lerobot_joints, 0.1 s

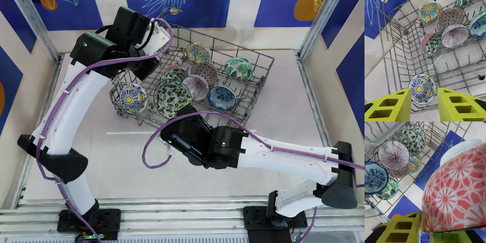R joints 73 79 73 -39 57 -83, 240 -24 304, 91 11 -39, 26 58 77, 6. L joints -36 102 132 -78 -12 19, 359 90 386, 65 -21 -73, -62 -70 -36, 24. Camera -179 -4 938, 52 0 -86, -2 -100 -1
{"right_j1.pos": 73.0, "right_j2.pos": 79.4, "right_j3.pos": 73.2, "right_j4.pos": -38.6, "right_j5.pos": 57.2, "right_j6.pos": -82.7, "right_grip.pos": 7, "left_j1.pos": -35.6, "left_j2.pos": 101.5, "left_j3.pos": 131.6, "left_j4.pos": -77.7, "left_j5.pos": -12.1, "left_j6.pos": 19.1, "left_grip.pos": 26}

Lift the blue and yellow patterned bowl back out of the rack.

{"right_j1.pos": 71.3, "right_j2.pos": 76.4, "right_j3.pos": 70.6, "right_j4.pos": -35.4, "right_j5.pos": 53.4, "right_j6.pos": -73.6, "right_grip.pos": 0, "left_j1.pos": -32.7, "left_j2.pos": 108.9, "left_j3.pos": 137.2, "left_j4.pos": -81.1, "left_j5.pos": -14.2, "left_j6.pos": 26.2, "left_grip.pos": 26}
